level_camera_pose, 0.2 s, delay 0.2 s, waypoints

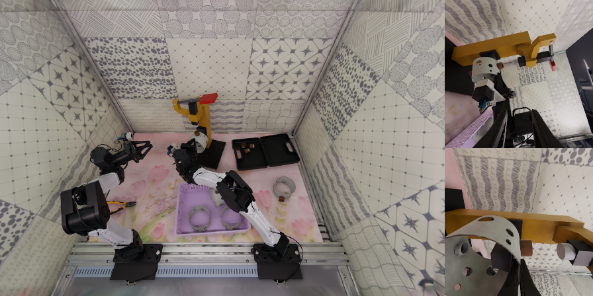R -153 692 610, 18 2 98, -7 -100 3, 3. L -345 615 517, 82 -7 56, 5 -98 -19, 32. Camera 895, 0 78 63, 100 -1 0
R462673403518502598493400503003 L414654379582493556505402481032

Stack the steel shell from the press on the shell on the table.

R462664402516499599498400499000
